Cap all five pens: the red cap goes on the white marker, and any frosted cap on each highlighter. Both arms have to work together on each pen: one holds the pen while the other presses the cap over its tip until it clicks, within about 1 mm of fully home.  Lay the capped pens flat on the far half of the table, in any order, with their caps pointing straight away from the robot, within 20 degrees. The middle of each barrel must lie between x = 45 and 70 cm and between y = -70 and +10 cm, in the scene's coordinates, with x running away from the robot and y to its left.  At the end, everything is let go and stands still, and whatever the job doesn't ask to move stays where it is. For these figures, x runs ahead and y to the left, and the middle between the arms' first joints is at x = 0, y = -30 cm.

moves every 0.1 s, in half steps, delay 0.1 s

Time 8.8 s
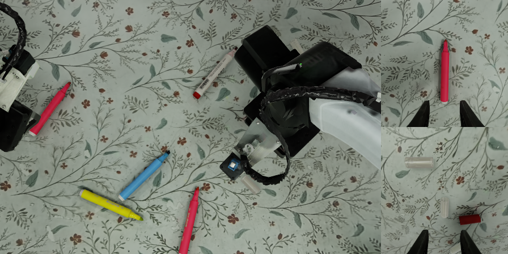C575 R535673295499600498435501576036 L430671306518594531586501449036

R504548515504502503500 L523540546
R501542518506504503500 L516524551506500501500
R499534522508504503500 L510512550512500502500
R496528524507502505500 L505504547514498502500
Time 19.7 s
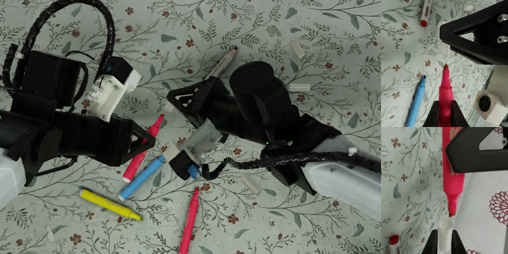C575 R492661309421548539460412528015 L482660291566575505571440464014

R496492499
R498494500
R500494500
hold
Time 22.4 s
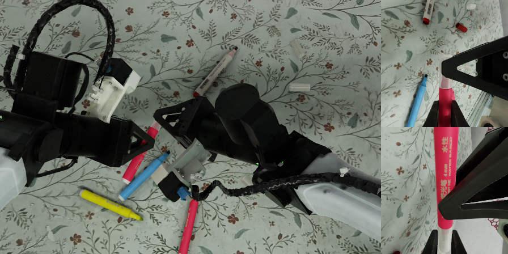C575 R487660301419547536461412527015 L482661291565576505572440465014

R454502390479454507490 L523426597557500485490
R454502390479454507490 L523426597557500485490
R454502390479454507490 L523426597557500485490
R454502390479454507490 L523426597557500485490
R454502390479454507490 L523426597557500485490
R454502390479454507490 L523426597557500485490
R466498418485468504490 L519442574544500489490
R478496446491480503490 L514458551531500493490
R479496450491482503490 L513460549530500492490
R492494476496492501490 L508476526517500495490
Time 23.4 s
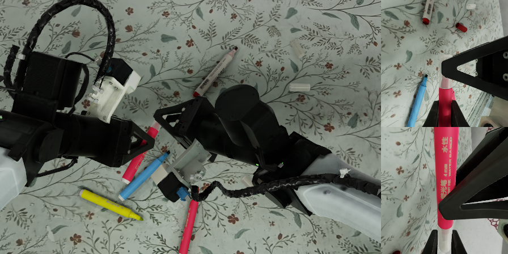C575 R487660301420547536460412527015 L482661291565576505572440465014

R501492504502504500490 L503492505505500497490
R503492509502506500490 L502494500502500498490
R503490507502504500522 L502494500
R503490505502504500522 L502492500
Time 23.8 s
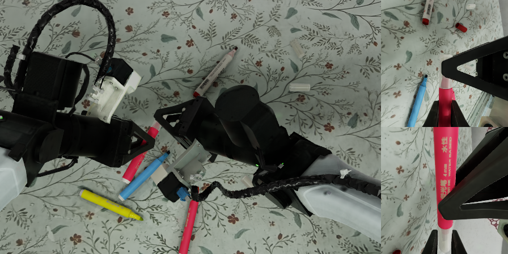C575 R487660301420547537460412527017 L482661291565576505572440464014

R514484500502504500518 L502492500
R523478493 L500494500
R538472488499508496500 L498496512502496502490
R550472488495516491500 L494498523505492507490
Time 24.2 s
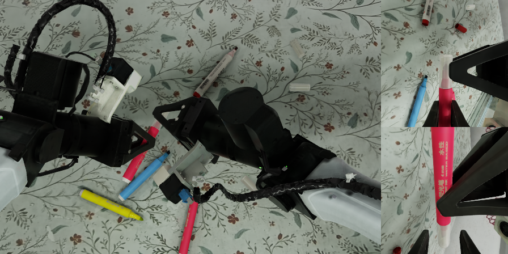C575 R489657300420546538461412526035 L482661291565576506572441464014

R560482491490528484500 L486504552509482518490
R569494497485538477500 L480508580514472526490
R557510499485532477500 L480506574513474522490
R557520501482536475500 L475508581512470526490
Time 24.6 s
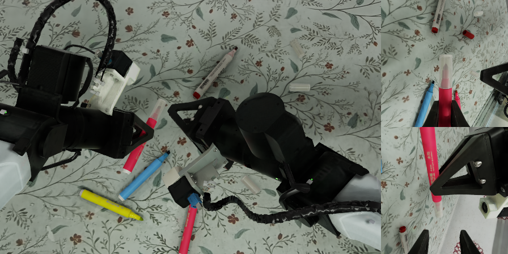C575 R497652298427550547461414533035 L480662298558580513579448467014

R556520507480540475500 L470510588513466530490
R543510507483534479500 L476506575512470526490
R540494514485536481500 L474510579512468528490
R542488517484540483500 L469514584509464532490
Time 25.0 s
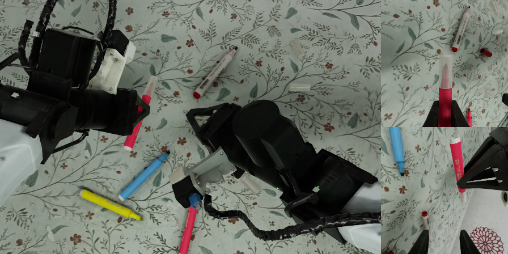C575 R504656298441562552459422547035 L478664307546586522588459474014

R534488513488532486500 L472508577508470528490
R539492512486534486500 L466514576508466530490
R543496513482538483500 L460520573505464533490
R535494511486532486500 L466516564504468529490
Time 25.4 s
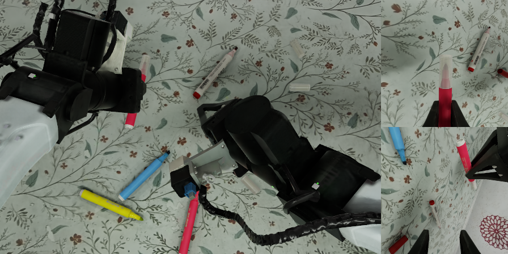C575 R509655299454569555463428559035 L475667319532589531595472484014

R533496511482534485500 L466524565503468531490
R539510510478538482500 L459530567501464535490
R535514509478534482500 L464526559501468531490
R537514510480534483500 L461538557499468532490
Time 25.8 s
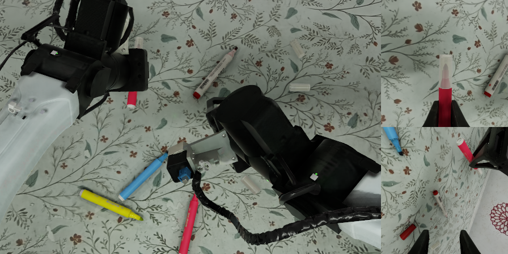C575 R512654301465575557470434569035 L473671330517592536599484495014

R539516508478534484500 L458548550497468532490
R537514508478532484500 L459550554499468532490
R543512511476538484500 L461558541498472528490
R547514513472544484500 L464560523499476522490
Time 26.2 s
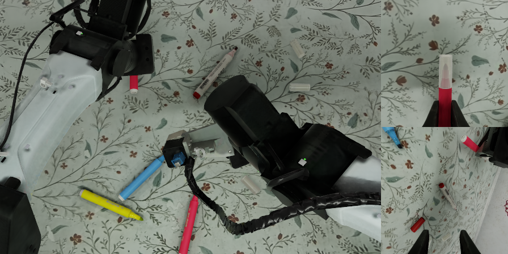C575 R515655301475581554478442578035 L470680338502593536600495506014

R554516516468548485500 L470536510500482516490
R557520513466550485500 L476512508502486512490
R560522507464552486500 L483500507503490509490
R558522503462550486500 L485500508503490509490
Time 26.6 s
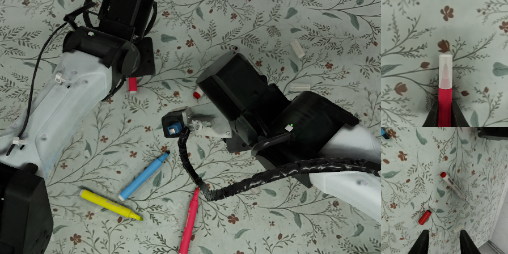C575 R520657305489588546496453588035 L468685338497594535600499510014

R557522501461550488500 L485498508503492509490
R555522498461550492500 L485498508503492509490
R552524494460548494500 L485498504501494506490
R550524492458548496500 L490498500501494504490
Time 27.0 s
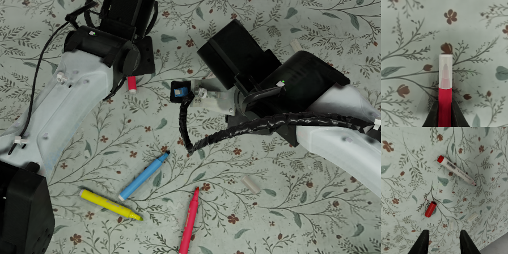C575 R526659308500594535518465592035 L467685339494593536599501512014

R546526489458548499500 L494498499
R543526486457548501500 L496498499
R541530484457548503500
R535530483459546506500
